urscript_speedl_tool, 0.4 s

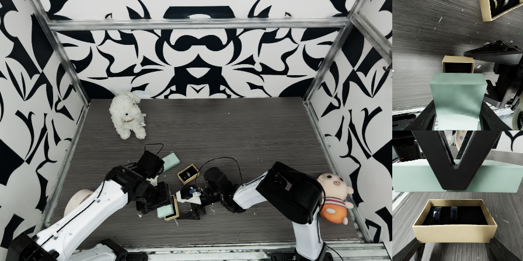R -56 840 287, -91 38 -19, -22 -4 98, 75. L -102 770 274, 32 95 6, 92 -33 21, 50. Camera 876, 1 80 60, 100 -1 0

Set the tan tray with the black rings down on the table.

speedl(in_tool([-0.014, -0.003, 0.004, 0.03, 0.05, 0.10]), a=5) # right
rq_move(50) # right
speedl(in_tool([0.029, -0.057, 0.012, 0.24, 0.01, 0.00]), a=5) # left
rq_move(123) # left
